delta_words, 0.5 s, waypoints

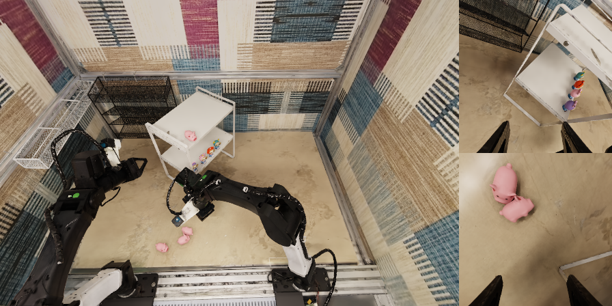R -143 796 351, -29 95 5, -70 -25 67, 67. L -326 598 438, 30 48 82, 88 -47 -5, 53. Camera 898, -1 78 63, 100 1 0

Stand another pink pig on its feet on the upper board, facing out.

R left 39 down 41 near 69 tipaway 16 ccw 17 tipright 19 L tipaway 0 open 1
